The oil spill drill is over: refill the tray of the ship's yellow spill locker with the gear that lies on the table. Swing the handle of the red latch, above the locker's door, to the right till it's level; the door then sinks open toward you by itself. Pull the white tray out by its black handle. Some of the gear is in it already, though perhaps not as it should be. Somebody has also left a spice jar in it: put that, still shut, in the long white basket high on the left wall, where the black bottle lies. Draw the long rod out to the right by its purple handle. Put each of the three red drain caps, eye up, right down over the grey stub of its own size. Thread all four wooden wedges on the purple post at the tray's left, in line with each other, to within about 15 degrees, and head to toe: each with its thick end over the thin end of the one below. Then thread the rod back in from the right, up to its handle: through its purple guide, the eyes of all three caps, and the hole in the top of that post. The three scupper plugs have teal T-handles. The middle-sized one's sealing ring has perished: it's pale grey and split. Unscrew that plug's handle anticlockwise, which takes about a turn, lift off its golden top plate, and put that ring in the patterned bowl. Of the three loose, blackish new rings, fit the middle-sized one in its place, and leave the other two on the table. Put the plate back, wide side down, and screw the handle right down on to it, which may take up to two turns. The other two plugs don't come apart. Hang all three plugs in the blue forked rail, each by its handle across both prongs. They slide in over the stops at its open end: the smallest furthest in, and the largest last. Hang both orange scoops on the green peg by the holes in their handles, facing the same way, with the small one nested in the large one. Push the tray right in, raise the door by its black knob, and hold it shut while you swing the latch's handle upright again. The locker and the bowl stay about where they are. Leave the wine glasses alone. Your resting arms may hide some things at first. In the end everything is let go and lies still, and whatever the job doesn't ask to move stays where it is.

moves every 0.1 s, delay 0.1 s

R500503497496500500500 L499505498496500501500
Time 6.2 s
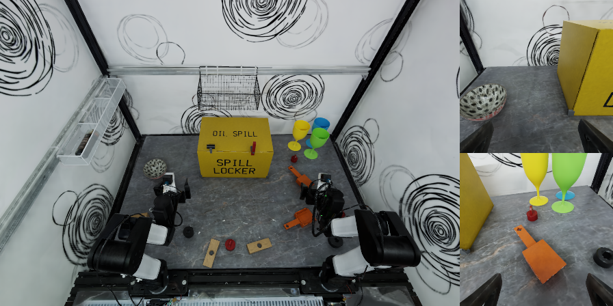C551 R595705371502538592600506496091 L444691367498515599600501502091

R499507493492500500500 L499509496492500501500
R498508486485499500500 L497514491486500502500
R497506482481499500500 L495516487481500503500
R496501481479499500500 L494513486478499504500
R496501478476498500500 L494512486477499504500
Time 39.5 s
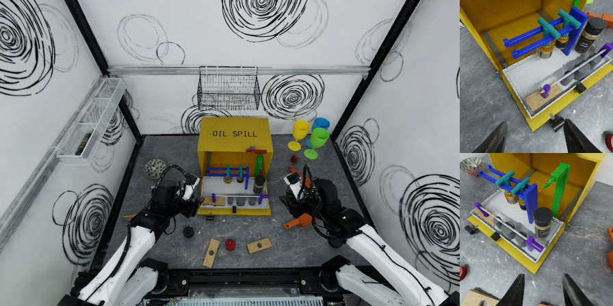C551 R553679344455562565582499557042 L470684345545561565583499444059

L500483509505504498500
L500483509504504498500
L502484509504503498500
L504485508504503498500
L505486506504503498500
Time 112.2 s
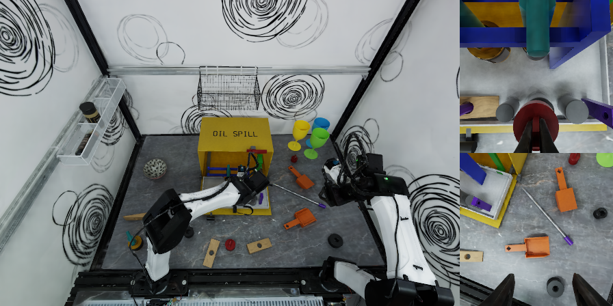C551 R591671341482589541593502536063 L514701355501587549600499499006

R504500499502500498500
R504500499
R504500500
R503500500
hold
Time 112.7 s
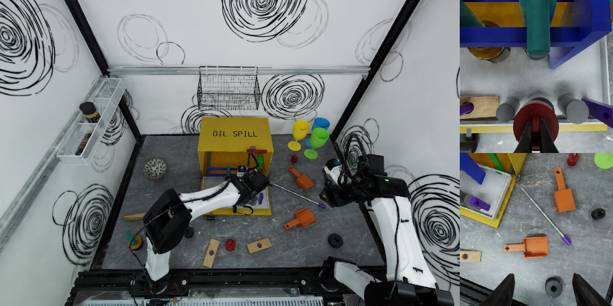C551 R591670341483589543593501536063 L514701355501587549600499499006

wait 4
L501500500501500500495
L502501501502499501495
L501503502
L501505503
L502504501
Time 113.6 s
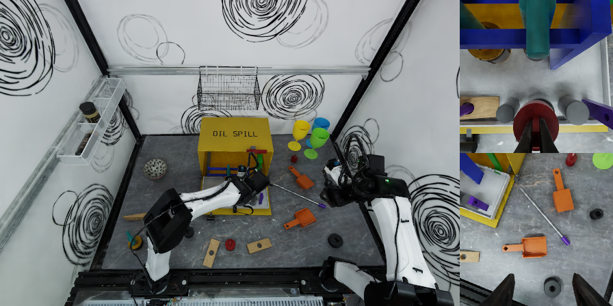C551 R592671341484589543593500536063 L514701355501587549600500500006

L505503498
L505502498
L503502501
L501502503
L500503504
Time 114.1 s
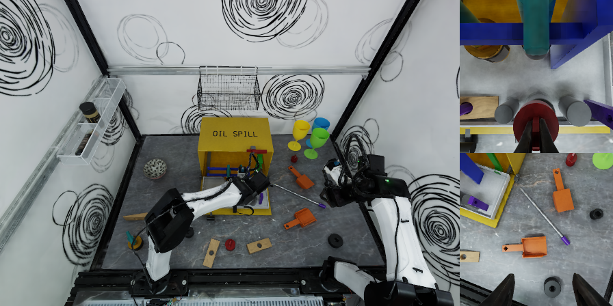C551 R592671341484589543593500536063 L514702355500587549600500500006

L499504503
L501504500
L503505497
L502506496
L500506500
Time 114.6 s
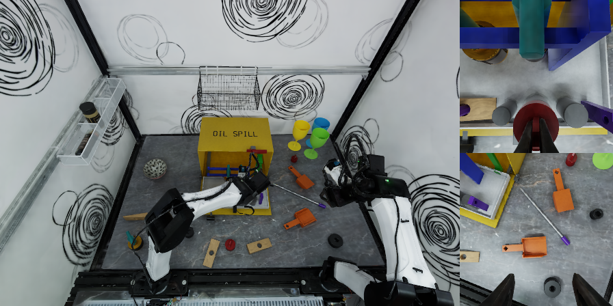C551 R592671341484589543593500536063 L515702356501587550600499500006

L498506502
L498506503
L499507502
L501508501
L503508500
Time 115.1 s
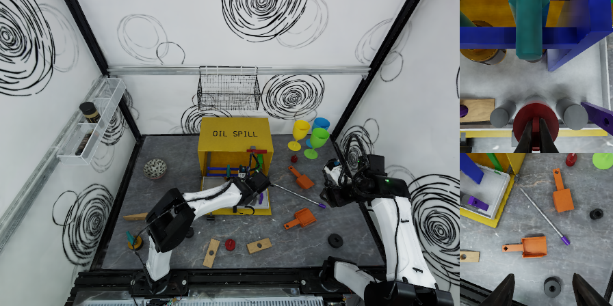C551 R592671341484589543593500536063 L515702356501587550600499500006

L502510500
L502511501
L501509501
L501508501
L500507500
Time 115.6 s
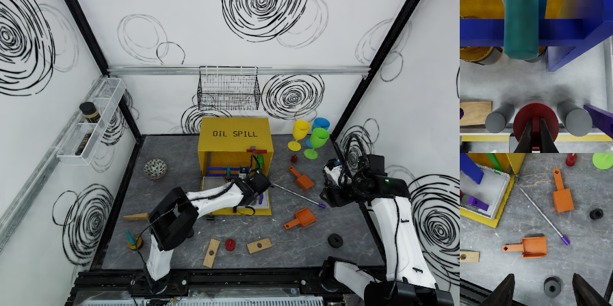C551 R592671341484589543593500536063 L516705357500587550600500500006

L500506500
L500506500
L500506500
L500506500
L500506500
L500505500
L500503500
hold
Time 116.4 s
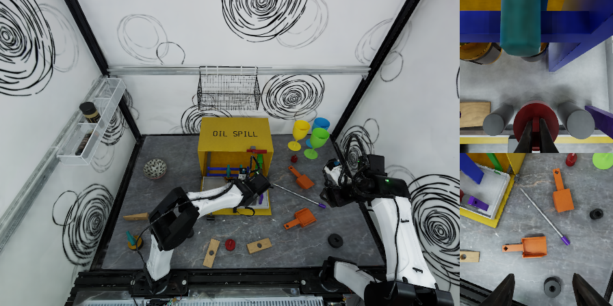C551 R592671341484589543593500536063 L516706357500586550600500500006

hold
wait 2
L500500500501501500523
L500500500501501500523
L500500499500500500517
L499499498
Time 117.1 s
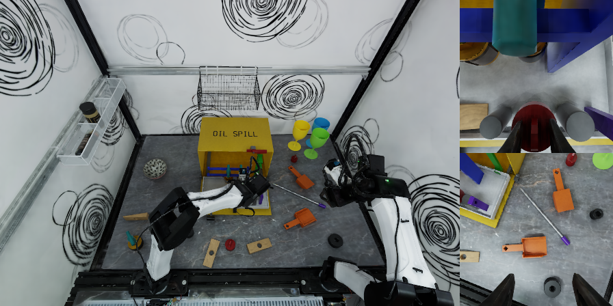C551 R592671341484589543593500536063 L516707357501586551600499500028

L498499498
L498500498
L497497496
L497495494499500502500
L494488488498499503500
L492481482498499503500
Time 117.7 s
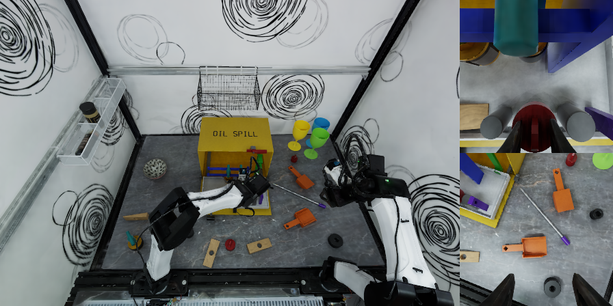C551 R592671341484589543593500536063 L516707357501586551600499500028

L497472474500500500500
L504464468504501496500
L506470462506502495500
L501483457506503496500
L496496456504504498500
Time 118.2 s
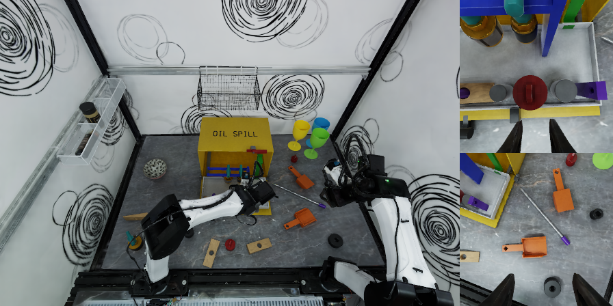C551 R592671341484589543593500536063 L517699346502585553600500496028

L493501458504504497500
L494499461505505495500
L494497462506505494500
L493498463506505494500
L491500464506505494500
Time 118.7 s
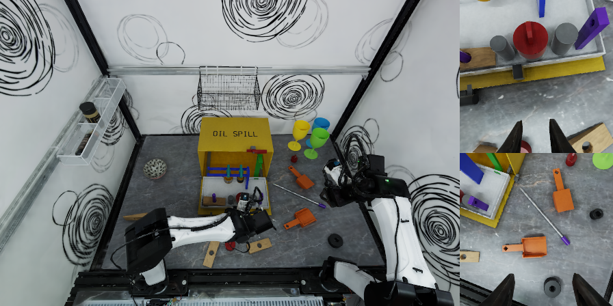C551 R592671341484589543593500536063 L513703327506583555599503485028

L491500471505504494500
L489501473505504494500
L489501475505504494500
L491500481504503495500
L491500485503502495500
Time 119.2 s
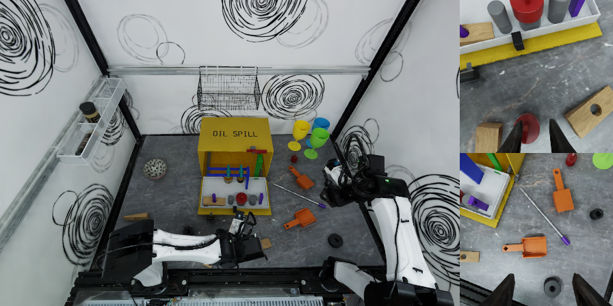C551 R592671341484589543593500536063 L508706314512581558597502476028

L492500488503502494500
L491501487503502495500
L493500488503502495500
L495499492502501495500
L495499494502501496500
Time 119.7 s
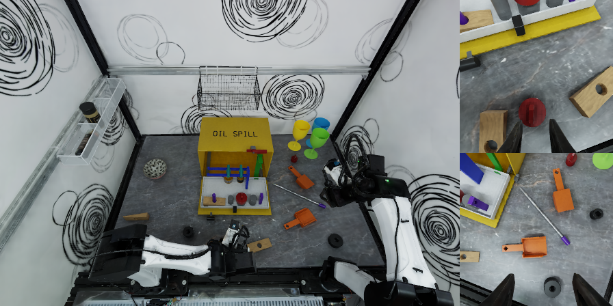C551 R592671341484589543593500536063 L504709307517579559595502470028

L495498494502501496500
L496498494501501496500
L496499495501501497500
L495499495
L496499496
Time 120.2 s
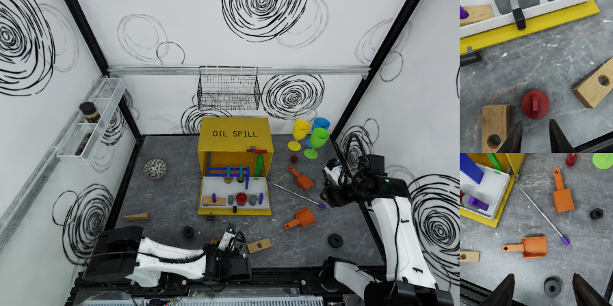C551 R592671341484589543593500536063 L501710305519578560595501468028

L498497498
L499496500
L500496500
L499496500
L499496500
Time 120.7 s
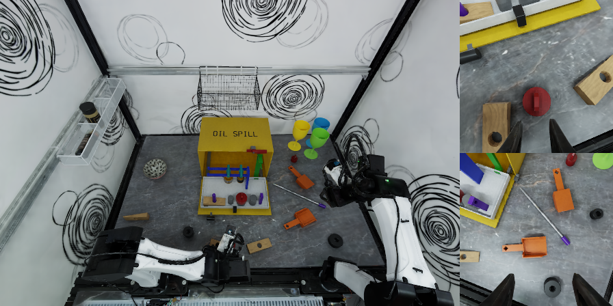C551 R592671341484589543593500536063 L501711304520578560595501468028

L500497500
hold
hold
hold
L502503502
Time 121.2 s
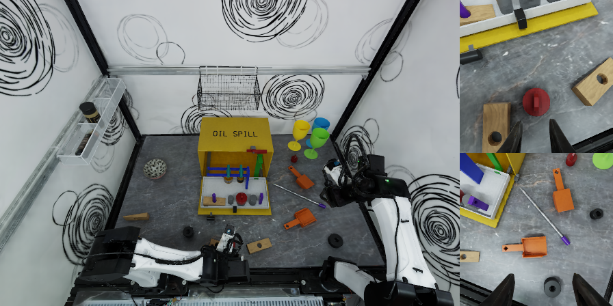C551 R592671341484589543593500536063 L501710304521577560595499468028

L505505505500500498500
L509510510
L511514512501500498500
L511514512
L509513509
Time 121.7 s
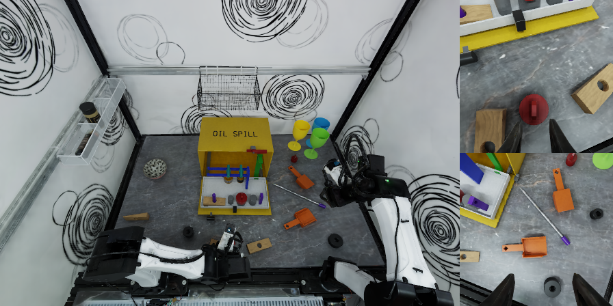C551 R592671341484589543593500536063 L502712307522576561595497470028

L508511508
L505511507
L504511506
L503509504
L502509503498501503500
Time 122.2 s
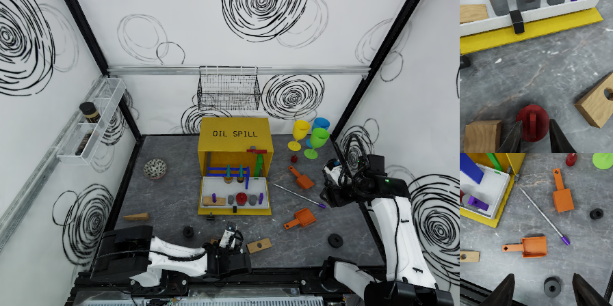C551 R592671341484589543593500536063 L504715310523574563595496470028

L499511502498501504500
L497511502498500504500
L499508501498501503500
L500507501498501502500
L500506500498501502500
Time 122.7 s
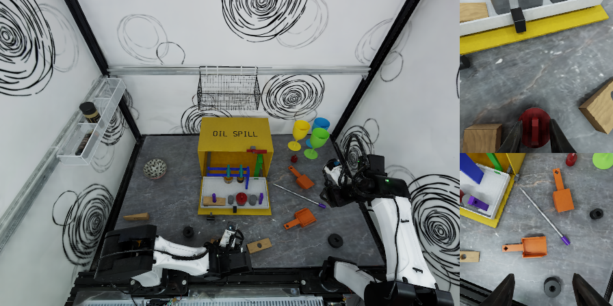C551 R592671341484589543593500536063 L503716311521575563596497471028

L499507500498501503500
L499507499498501503500
L499507500498501503500
L500505499498501502500
L501503499
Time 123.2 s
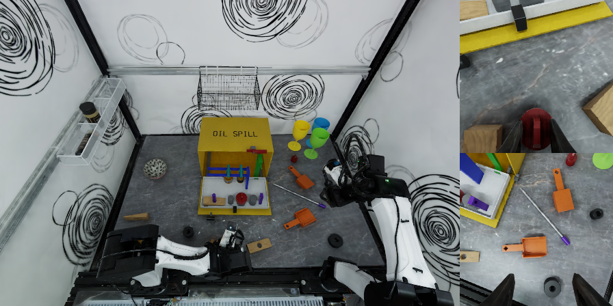C551 R592671341484589543593500536063 L503718311520575563596499471028

L502501499
hold
hold
hold
L502499500
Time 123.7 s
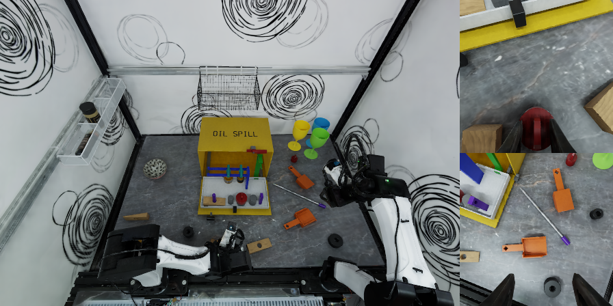C551 R592671341484589543593500536063 L503718311520576561595500470028

hold
L501499500
L501498500
L501499500
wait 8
L501499500500500500472
L501499500500500500472
L501499500500500500491
L499500500500500500495
L499500500500500500495
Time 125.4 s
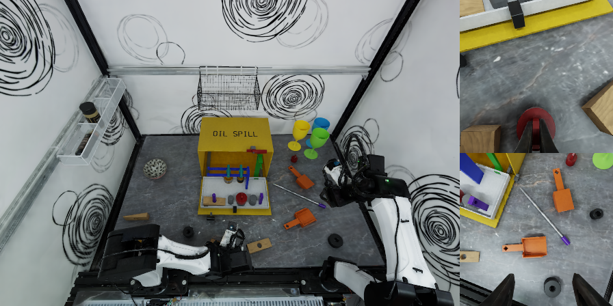C551 R592671341484589543593500536063 L503718311520576561595499470006

L499500500500500500495
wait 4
L496495500500500501495
L494491500499500503495
L498476505499498504495
L506463510499497504495
L518456521499495502495
L523459528499493503495
L521470531499493504495
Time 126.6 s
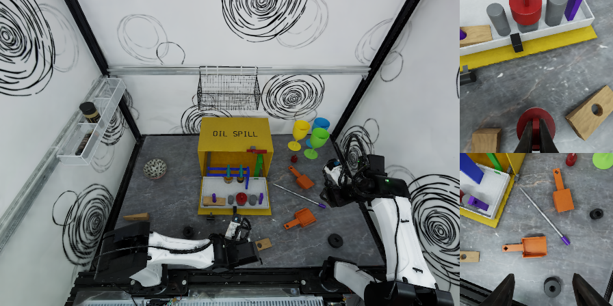C551 R592671341484589543593500536063 L507708314518576562596499473006

L517482529498494506495
L513488527498495507495
L507494518498498506495
L509493521498498505495
L510494525498497504495
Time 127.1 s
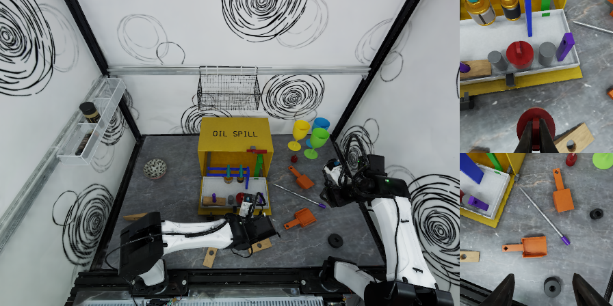C551 R592671341484589543593500536063 L518696328512576564599498484006

L516490533498495503495
L511494524499497502495
L509496524499497502495
L508498528499496503495
L510498530499496502495
